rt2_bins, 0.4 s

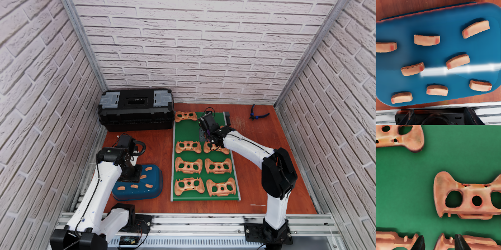R 433 -26 124, 63 7 -77, 13 -99 1, 30. L 154 299 142, 8 0 -100, 0 -100 1, 45. Camera -110 72 900, 60 1 -80, 6 -100 4

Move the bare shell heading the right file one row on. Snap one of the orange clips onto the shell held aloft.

0 136 129 121 129 120 128 174 142 120 123 123 134 143 136
